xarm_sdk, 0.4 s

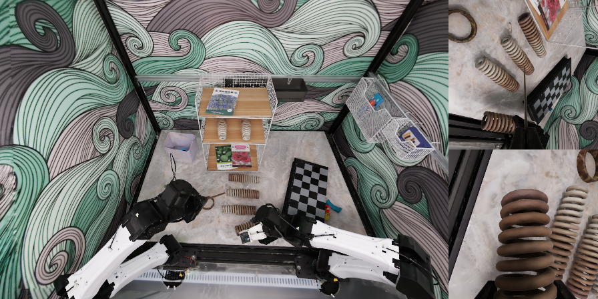R 120 -30 104, 24 46 -86, 84 34 42, 48. L 159 170 251, 54 -45 -71, 55 -45 70, 3. Camera -101 60 897, 61 7 -79, 8 -100 -2
right.set_servo_cartesian([120.3, -30.4, 103.8, 153.8, -17.7, 120.6])
right.set_gripper_position(440)
left.set_servo_cartesian([158.9, 169.7, 250.6, 135.2, 0.2, 50.3])
left.set_gripper_position(25)

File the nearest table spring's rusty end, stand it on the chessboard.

right.set_servo_cartesian([129.2, -55.2, 187.4, 138.9, -3.2, 135.3])
right.set_gripper_position(205)
left.set_servo_cartesian([158.7, 169.8, 250.4, 135.3, 0.2, 50.3])
left.set_gripper_position(0)
